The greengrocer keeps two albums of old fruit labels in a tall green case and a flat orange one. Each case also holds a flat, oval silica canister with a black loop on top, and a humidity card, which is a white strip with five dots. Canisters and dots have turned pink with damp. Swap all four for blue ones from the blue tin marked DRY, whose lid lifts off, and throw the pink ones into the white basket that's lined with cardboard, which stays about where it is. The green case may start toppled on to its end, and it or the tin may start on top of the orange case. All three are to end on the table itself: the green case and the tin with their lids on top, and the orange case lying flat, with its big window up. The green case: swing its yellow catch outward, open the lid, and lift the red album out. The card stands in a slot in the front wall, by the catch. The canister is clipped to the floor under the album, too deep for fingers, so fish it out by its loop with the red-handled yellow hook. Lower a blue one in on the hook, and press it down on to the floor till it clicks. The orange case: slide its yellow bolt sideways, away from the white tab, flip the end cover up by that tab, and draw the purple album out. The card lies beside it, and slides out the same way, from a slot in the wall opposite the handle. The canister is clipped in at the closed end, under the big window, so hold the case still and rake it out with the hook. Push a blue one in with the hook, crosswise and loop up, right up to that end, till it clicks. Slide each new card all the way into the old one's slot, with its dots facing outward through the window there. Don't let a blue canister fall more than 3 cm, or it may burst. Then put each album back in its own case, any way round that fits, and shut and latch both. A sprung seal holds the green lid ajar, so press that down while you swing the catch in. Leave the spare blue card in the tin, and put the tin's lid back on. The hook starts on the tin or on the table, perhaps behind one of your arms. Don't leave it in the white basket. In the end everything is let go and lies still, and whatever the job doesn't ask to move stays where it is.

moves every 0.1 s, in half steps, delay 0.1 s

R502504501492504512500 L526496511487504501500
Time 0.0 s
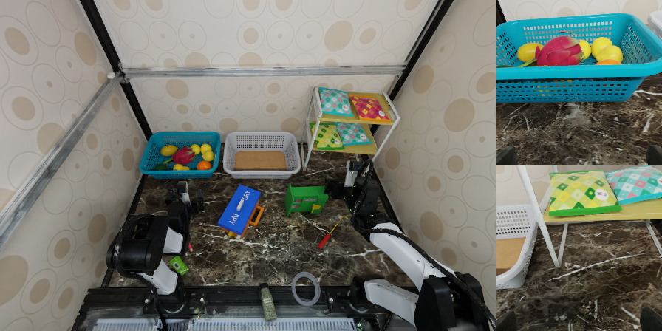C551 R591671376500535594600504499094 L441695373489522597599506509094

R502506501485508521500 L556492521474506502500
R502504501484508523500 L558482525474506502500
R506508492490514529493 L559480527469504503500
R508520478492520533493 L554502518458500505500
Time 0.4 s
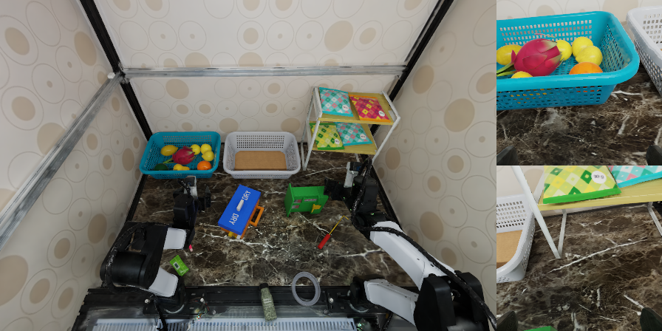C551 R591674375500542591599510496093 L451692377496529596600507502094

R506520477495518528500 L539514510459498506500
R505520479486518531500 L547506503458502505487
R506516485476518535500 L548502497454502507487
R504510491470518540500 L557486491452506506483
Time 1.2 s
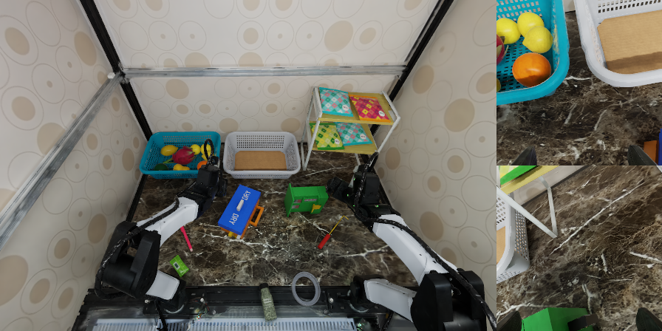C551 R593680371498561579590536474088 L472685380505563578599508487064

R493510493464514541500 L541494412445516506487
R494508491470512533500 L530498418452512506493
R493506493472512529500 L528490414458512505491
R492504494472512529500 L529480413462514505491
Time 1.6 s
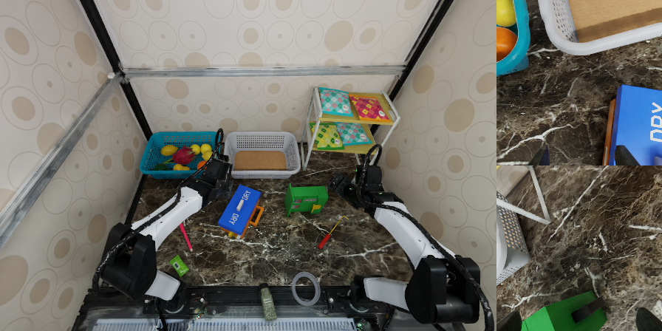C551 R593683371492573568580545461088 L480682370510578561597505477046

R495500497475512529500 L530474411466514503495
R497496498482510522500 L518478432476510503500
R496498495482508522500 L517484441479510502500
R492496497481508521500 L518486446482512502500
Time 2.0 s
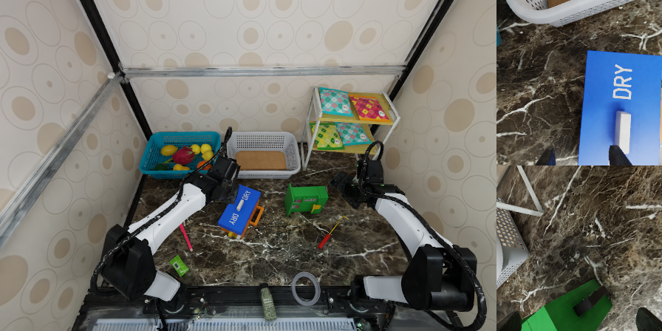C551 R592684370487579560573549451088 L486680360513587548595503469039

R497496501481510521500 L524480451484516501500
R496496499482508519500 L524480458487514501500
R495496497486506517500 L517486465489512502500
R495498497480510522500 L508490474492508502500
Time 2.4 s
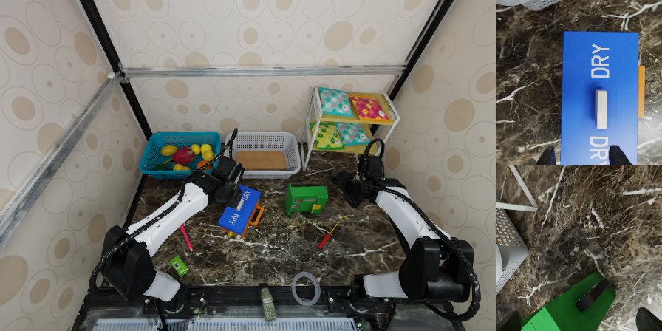C551 R592685371483582554566550444088 L490678354516590541593500462039

R496498499472514529500 L501492484494504501500
R496500499463518535500 L497492491
R493502495459520538500 L497490493
R489504488455522540500 L497490493
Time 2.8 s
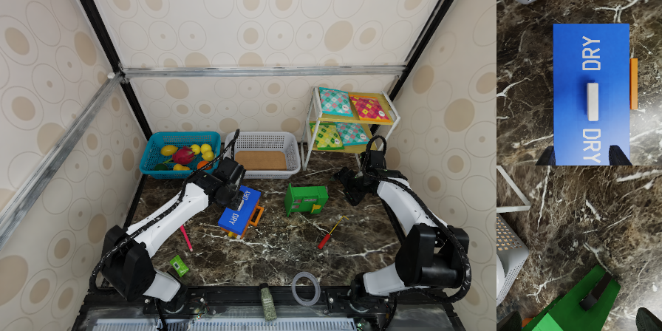C551 R593685372477586545556550434088 L491679352518591538592499461039

R487504484455522540500 L496490495
R487504484453522540500 L498490496
R486502481453522540500 L499490497
R486502481453524540500 L499494497
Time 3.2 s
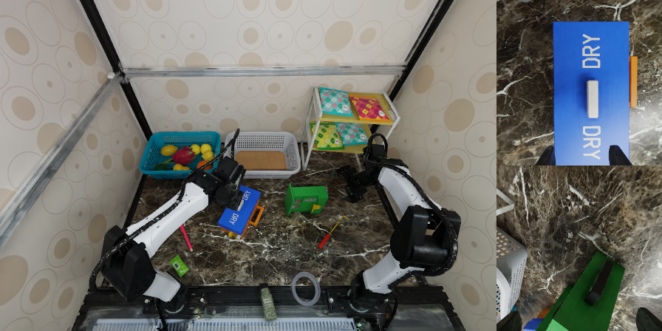C551 R593686373467589532540544420088 L490678352517591538592499461039

R486500478451524539500
R483498479451524539500
R483498479448524540500
R483498476448524540500
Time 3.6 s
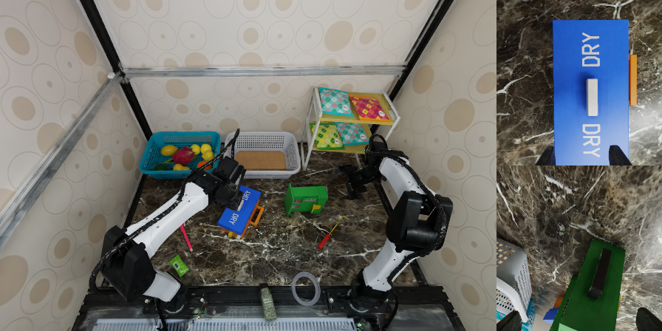C551 R593688374456588519524532409088 L490678352517591537592499460039

R484496477447526541500 L499496502
R484492477460520530500 L499496502
R483490476470512523500 L499496502
R483486476480506515500
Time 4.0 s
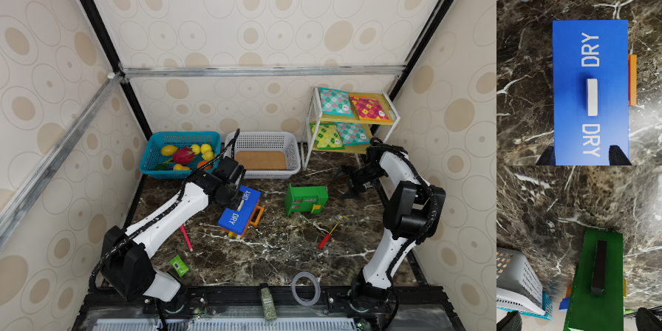C551 R593689374446584510511518402088 L490678351517591537592499460039

R485486480486504513500
R488490482488504511500
R490490483488504511500
R491492484489502509500
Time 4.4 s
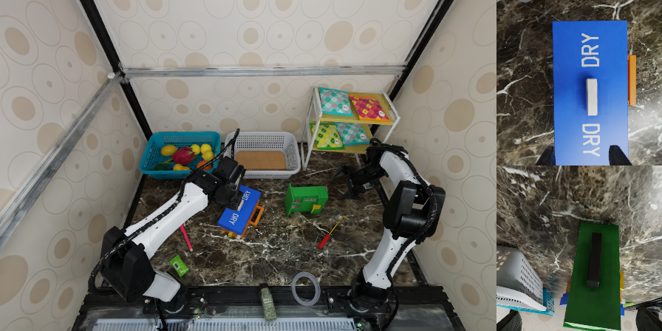C551 R592688373443582508509515402088 L490677351517591538592499460039

R495494489491502506500
R497500493493502503500
R501502496
hold
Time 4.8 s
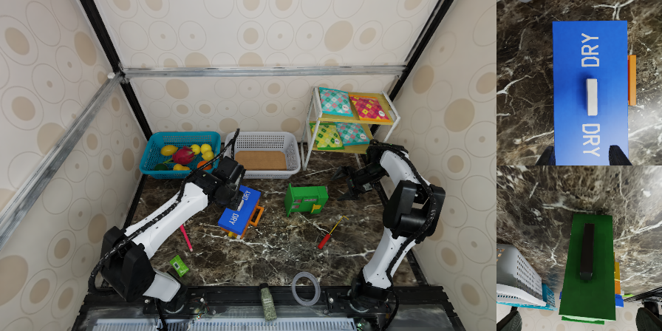C551 R591687371441581505508512401088 L490677351517591538592499460039

hold
hold
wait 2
L509526511
L519552518
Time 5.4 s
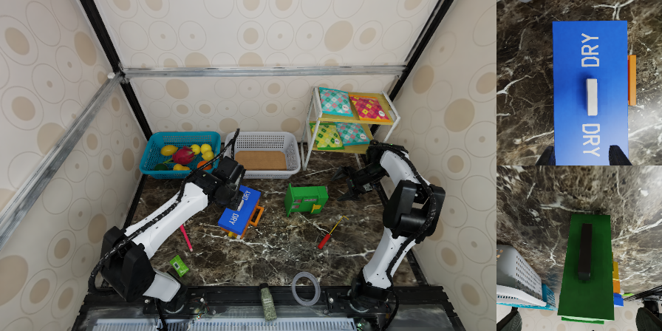C551 R591687371441580504507511401088 L490677352517591538592499460039

L517554517
L519574515495498504500
L519574515495496504500
L520572516
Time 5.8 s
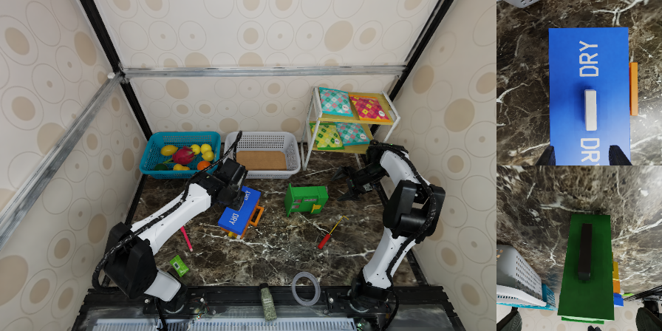C551 R591687371441580504507511401088 L493682354518590539592499460039

L517568514
L514560512
L512554508
L509552504
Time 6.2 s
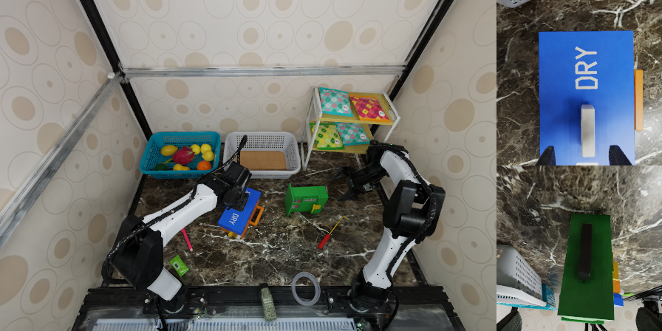C551 R591687371441580504507511401088 L495688357517590540592500460039

L509550501
L506548499493498503500
L506548499493498503500
L504550498493498503500
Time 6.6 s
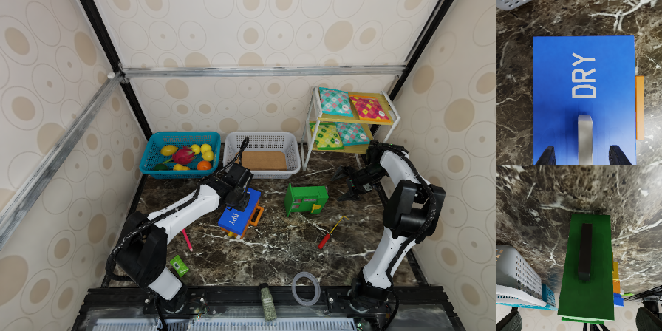C551 R591687371441580504507511401088 L496690358518590540592500460039

L502550497493498503500
L502546494493498503500
L500540493493498503500
L500536493493498503500
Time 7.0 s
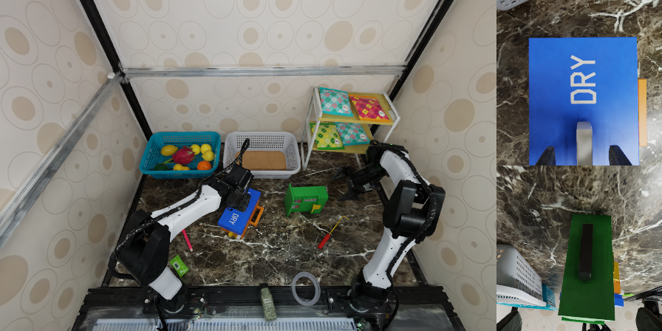C551 R591687371441580505507511401088 L497692359518589541592500460039

L498536492492498504500
L500536490492498504500
L497532491492498504500
L497520493496498502460
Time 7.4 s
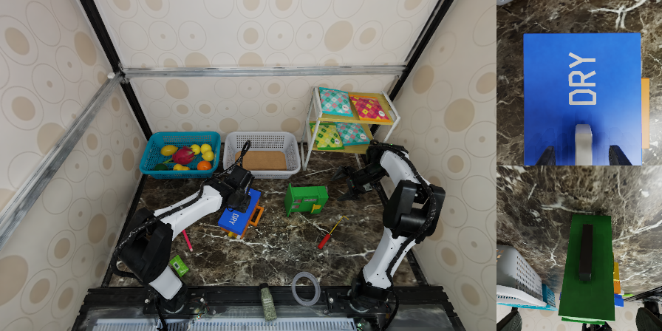C551 R591687371441581505507511401088 L497695358517590539592500461039

L498506499500498500460
L502498501500500500484
L502498501500500500489
L502498501500500500489
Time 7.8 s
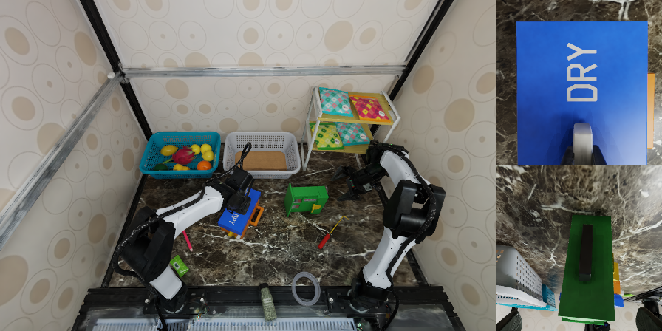C551 R591687371441581505507511401088 L497697358516591538592500461012

L502498501500500500488
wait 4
L502464504504500498490
L504430505505500496490
L494414505502506497490
L485408504502512497490
L452430499499520497490
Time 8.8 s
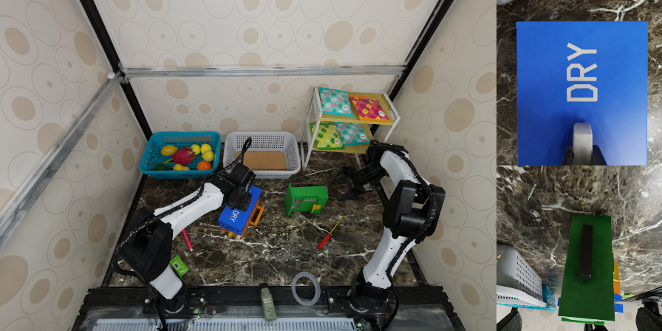C551 R591687371441581505507511401088 L498691359517591538592500461012

L423446495499528497490
L407452497502534494490
L437460493505532493490
L444474486503536495490
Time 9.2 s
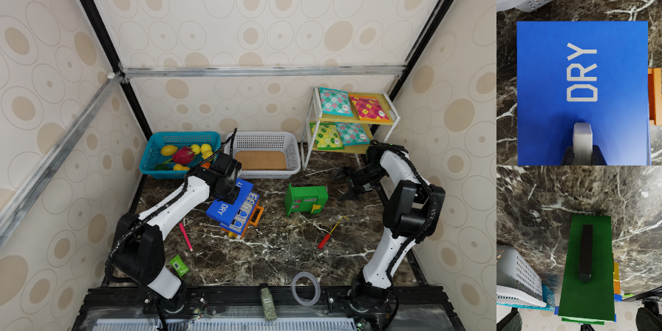C551 R591687371441581505507511401088 L485684362519591536589499455012

L441486483502538494490
L428490484502540494490
L440484488503532495490
L448486488506536495490
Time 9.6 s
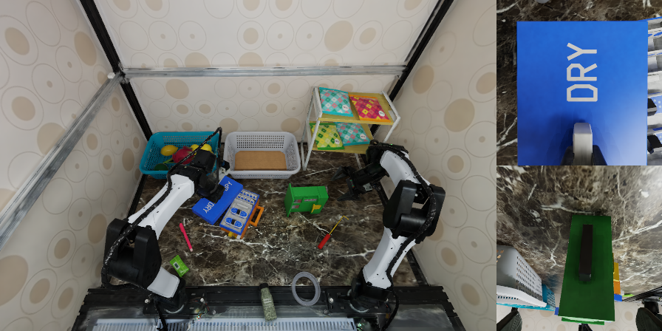C551 R591687371441581505507511401088 L473685362523592533584498446012

L449490486506542492490
L436496487506544492490
L448498488505534493490
L457512488503538495490
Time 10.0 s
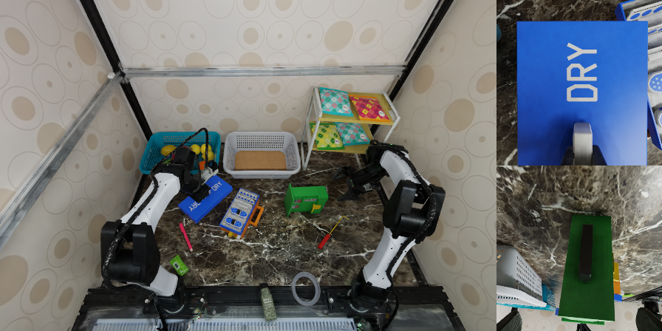C551 R591687371441581505507511401088 L461685363527591531577499436012

L460524492500542493490
L449536494500544493490
L457524495501534491490
L467524499506536492490
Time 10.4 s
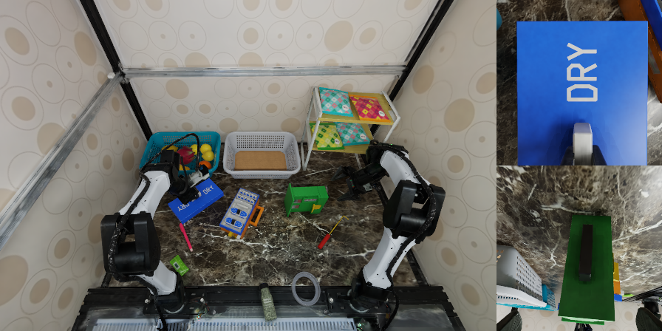C551 R591687371441581505507511401088 L451691363530592525568498426012

L472526502507540490490
L467538506506542492490
L471528507506532492490
L482520509508532491490
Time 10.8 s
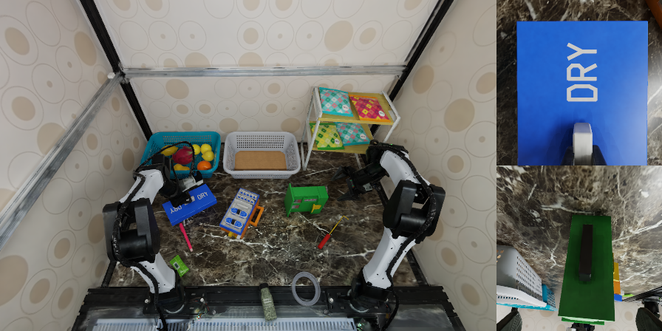C551 R591687371441581505507511401088 L443700363533593519557496418012

L494514513511530491490
L495516514511528491490
L498516510508524491490
L499510509508520491490
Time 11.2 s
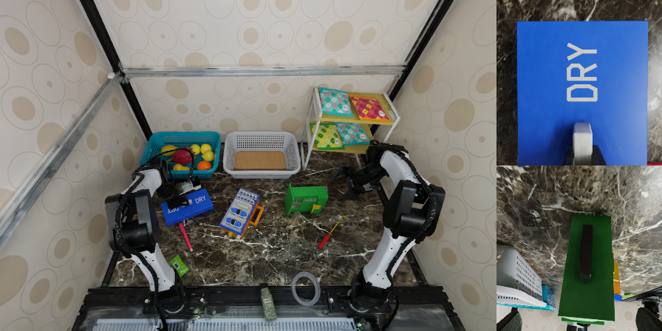C551 R591687371441581505507511401088 L440706364534593515546497411012

L500504507508516491490
L500498507507514490490
L502498504507510490490
L505500503505506489490
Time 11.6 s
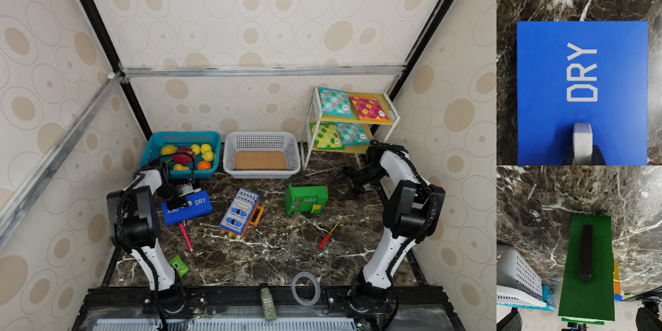C551 R591687371441581505507511401088 L439710365534593514540499408012

L507502500504504488490
L508506496501504488490
L507504493501502488490
L507502493500502490490
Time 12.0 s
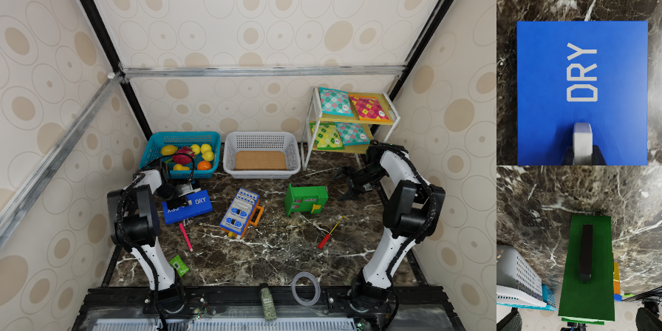C551 R591687371441581505507511401088 L439710366536592515539500408012

L506502492498502492490
L507502490498502492490
L505502489498502492490
L505502489498502492490
L505502489498502492490
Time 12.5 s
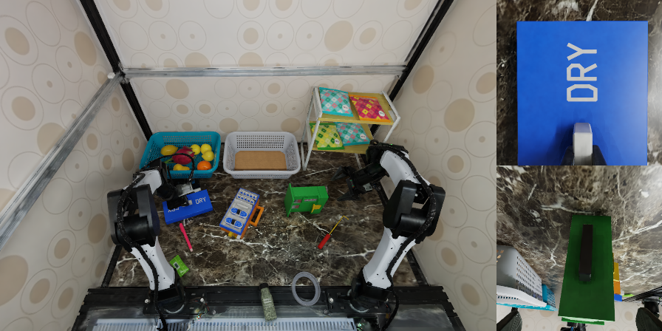C551 R591687371441581505507511401088 L439710367536592516538501408012

L507500490497502493490
L507498490
L507498493
L507498493
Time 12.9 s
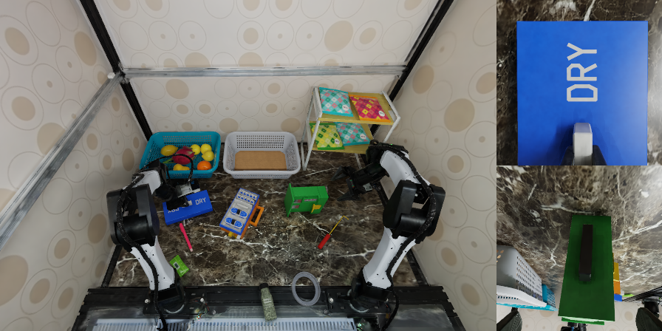C551 R591687371441581505507511401088 L439711366538591516538500407012

L506498495
L505498496
L503498499
hold
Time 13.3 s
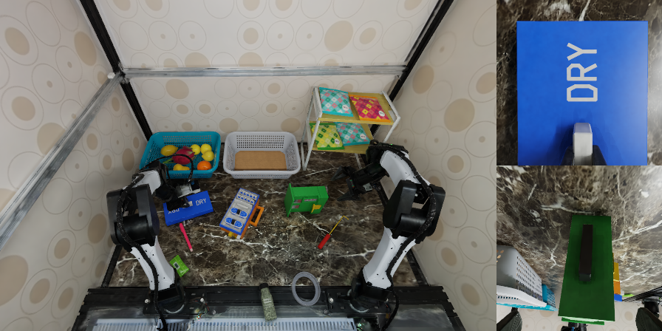C551 R591687371441581505507511401088 L439711365539591514537499407012

hold
hold
hold
R478510497493498500500 L499498502502500501523
R457520492486496500500 L499498502502500501523
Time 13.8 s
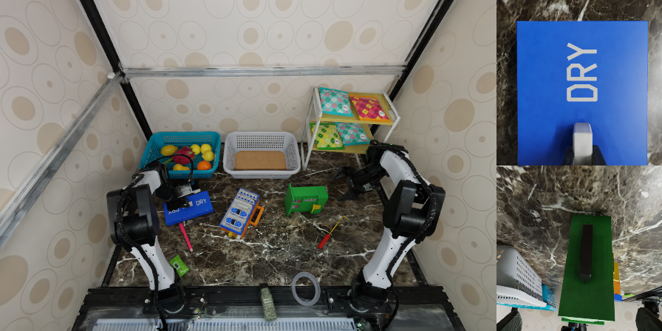C551 R591687371441581505507511401088 L440711365539591514537498407013

R449526489484498499500 L495470494502496501519
R448528488484498499500 L489442488502492501500
R457528488487502498500 L484416484502490501500
R466528486488502499500 L512416486505484503500
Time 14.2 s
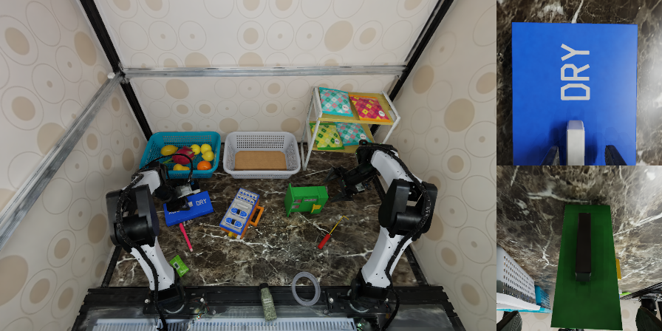C551 R584690371441581499510506401088 L440709364540591513538496408034

R467530487491504499500 L545430487504478505500
R465528488494502498500 L572452480501474503500
R472520491 L562474480498478503500
R478512492 L554484489498472506492
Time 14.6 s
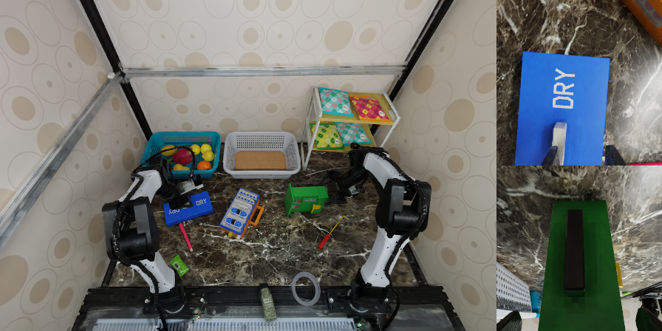C551 R579694369441581495510501400088 L448698361540590517545497411034

R485508494 L552486495502466508492
R483508493 L561484496503462509495
R484504491 L550482501506470509500
R488498492 L546478507508466510495
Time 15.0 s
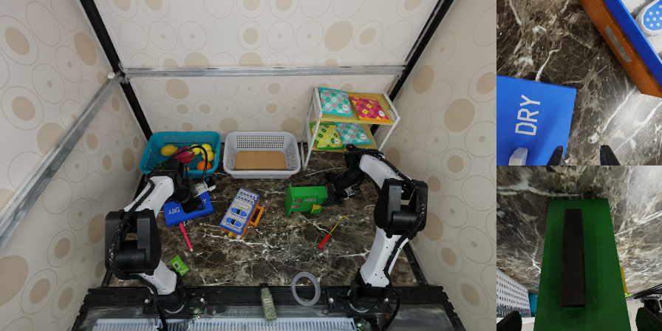C551 R576696369442581495509501400088 L460697356538591517553494416026

R493496493 L548480509508462510495
R496494492 L561480503508458510500
R496494492 L547480506509464508500
R494494491 L544476511509460508495
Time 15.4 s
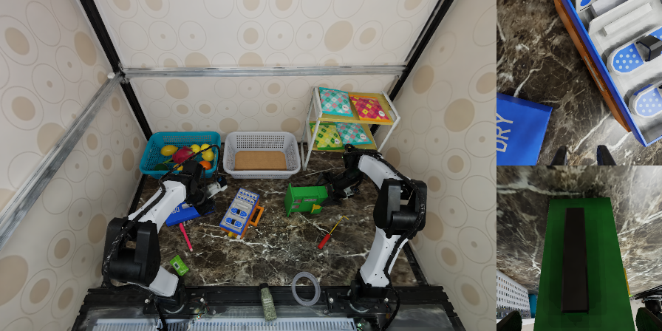C551 R576696369442581495509501400088 L471696354534592519563493422022

R496494492 L545474512509458508495
R496492495 L559470509512456508500
R500492500 L549466514515464506500
R500498500 L548456521518460505500
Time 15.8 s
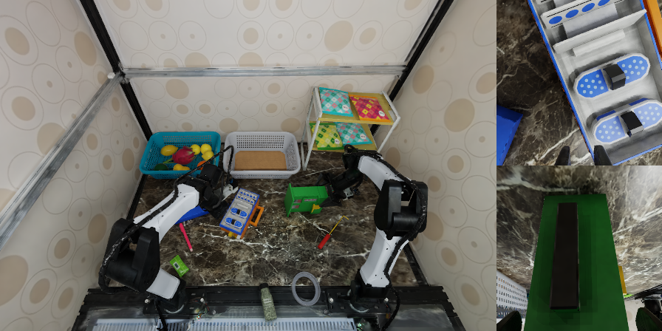C551 R575696368442581496509501400088 L482696349528594519572493431018

L552450526519458504500
L565446526519460504500
L554458520515466503500
R501502498500500500460 L540478520511466505500
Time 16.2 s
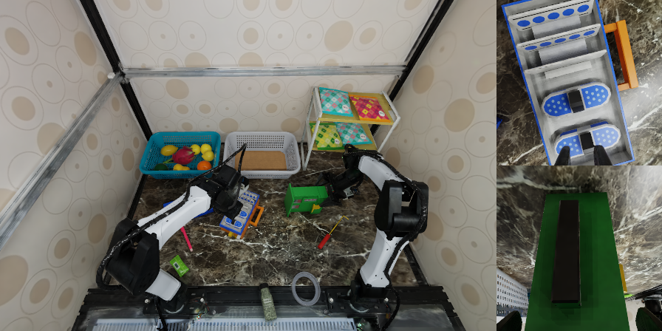C551 R575695368442581496509501400088 L493691348525594525580495440018

R501502498500500500460 L528490519510466507500
R500500500500500500460 L527490521510470507500
R501500498500500500460 L528486522512474504500
R501500498500500500460 L522482525515478503500
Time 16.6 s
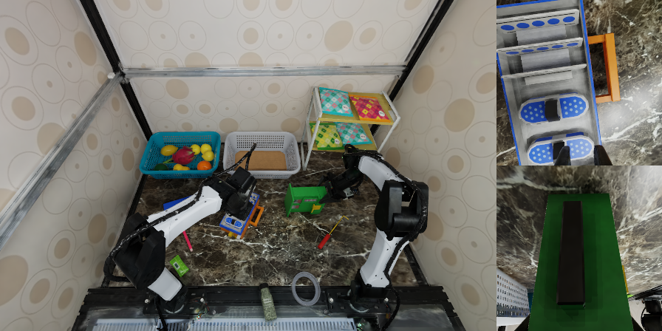C551 R575695368442581496509502400058 L500691347520595526586495450018

R501500498500500500460 L516484526515480503500
L515484527514482505500
L515484527514484505500
L516484526514486505500
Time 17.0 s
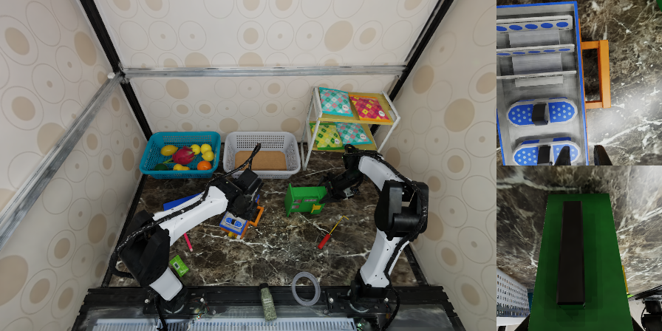C551 R575695368442581496509502400058 L503691347518595527589496455018

L514484522514486505500
L508482523515488503500
L503482524515490503500
L499482526515492503500
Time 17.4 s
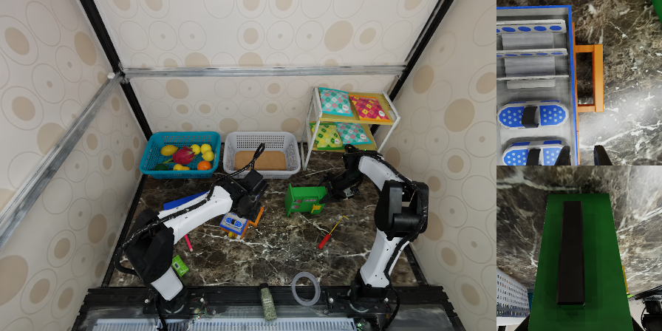C551 R575695368442581496509502400058 L505691347517595527591496458018

L499482526515492503500
L499482526515494503500
L499482526515494503500
L501484523512496504500
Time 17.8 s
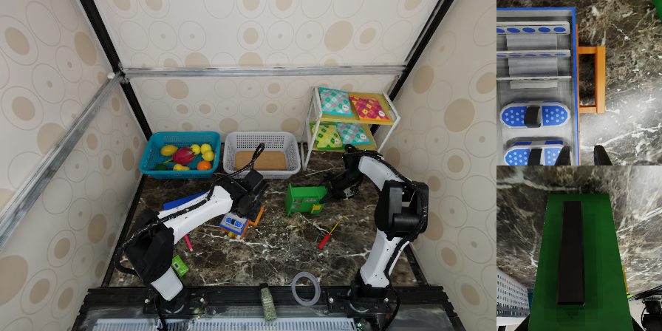C551 R575695368442581496509502400058 L505691347516594529591497460018

L502488518509496501500
L502494511507498500500
L501500506
hold
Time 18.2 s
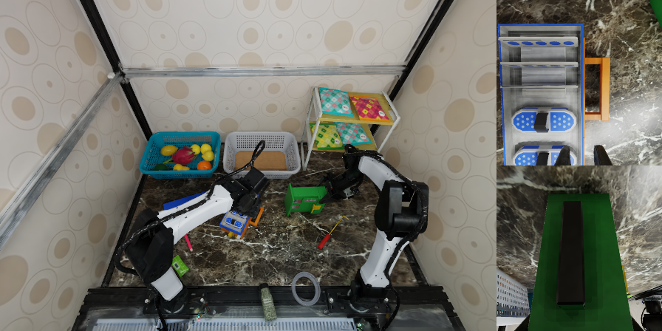C551 R575695368442581496509502400058 L505689350514593533592500461018

hold
L499504497
L499504497
L498504496
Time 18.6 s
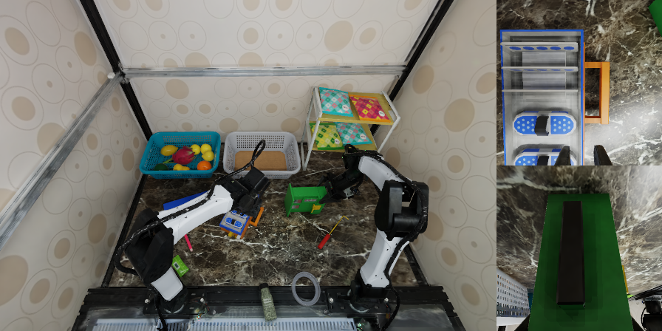C551 R575695368442581496509502400058 L506689350514593535592500461018

L498506496
L498506496
L498504496
hold
hold
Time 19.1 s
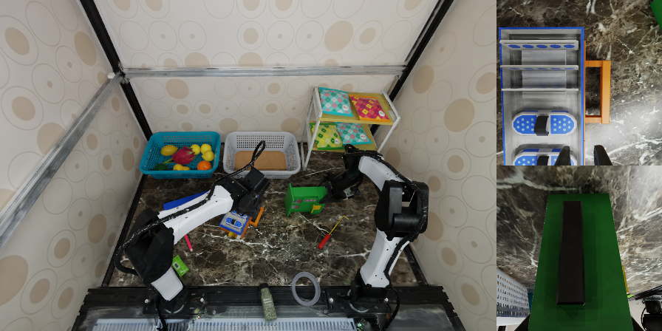C551 R575695368442581496508502400058 L505689350514593534592500461018

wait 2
L504522505
L506542512
L506540512
L510544517
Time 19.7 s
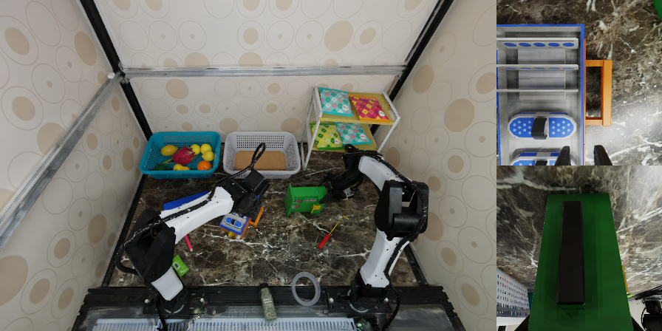C551 R575695368442581496508502400058 L505693350514593534592501461018

L514538519
L512536518
L509536516
L507530515
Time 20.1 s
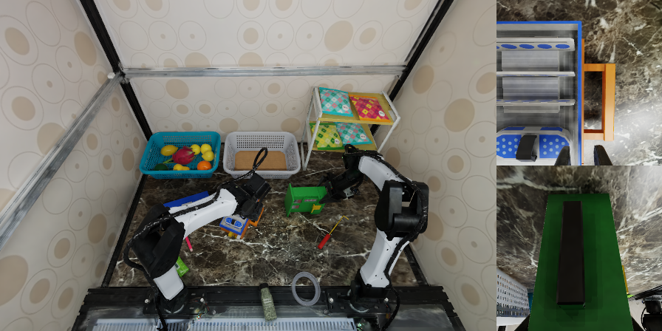C551 R575695368442581496508502400058 L507698351514593534592501461018

L507526515
L504524515
L503520514
L501520513
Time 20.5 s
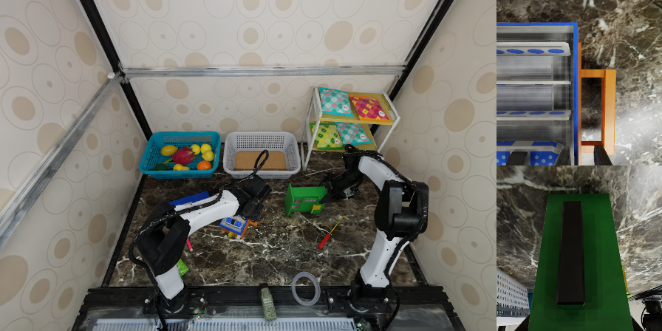C551 R575695368442581496508502400058 L508702353514593534592500461018

L501522513
L500522510
L499518509
L497512508
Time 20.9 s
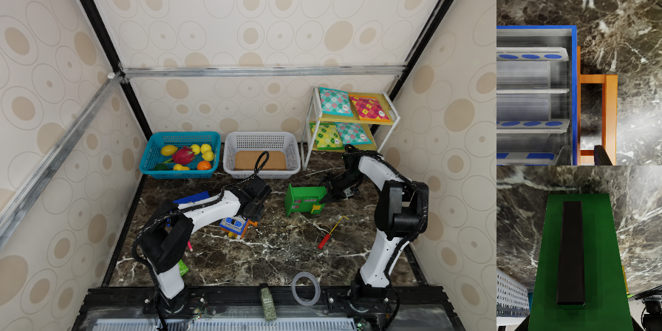C551 R575695368442581496508502400058 L509704354515593535592500461018

L497508508
L497508505
L497508505
L498508503
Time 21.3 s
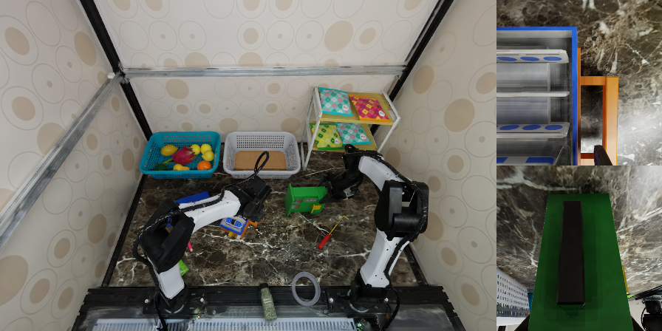C551 R575695368442581496508502400058 L508704354515593535592500461018

L499506502499500502482
L500502500499500502482
L500500500500500500495
hold
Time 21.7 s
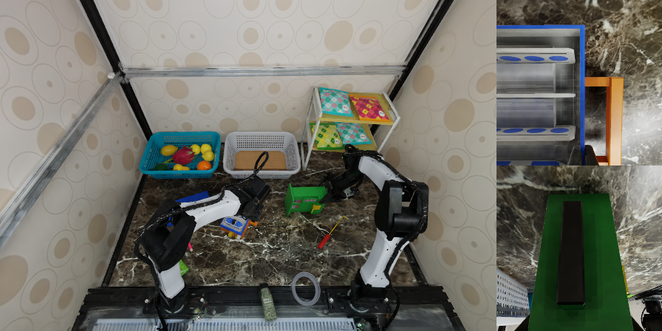C551 R575695368442581496508502400058 L508705354514593534592500461003

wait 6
R500488500 L500488500
R500476500 L500478500
R498464499 L500466500
R500454500 L500456500
R498456503 L502458501
